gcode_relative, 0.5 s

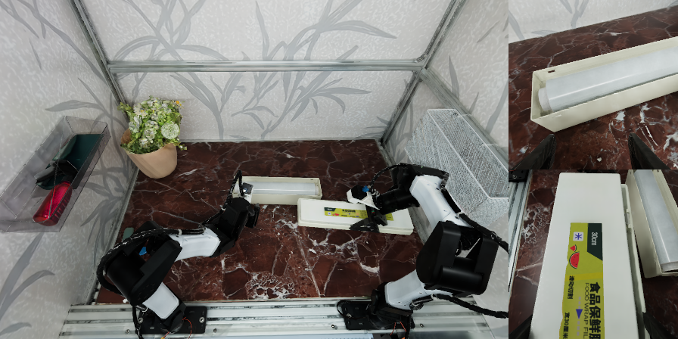R 254 -247 166, 7 71 -70, 99 -10 -1, 85. L 346 79 94, 83 -28 -48, -34 -94 -5, 65. Camera -142 66 880, 63 -1 -77, -2 -100 0

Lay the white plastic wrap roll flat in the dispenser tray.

T1 G91 G1 X0.0 Y0.0 Z0.0 A0.0 B0.0 C0.0 S73.4
T2 G91 G1 X0.6 Y-0.4 Z0.9 A0.1 B0.1 C0.1 S65.1
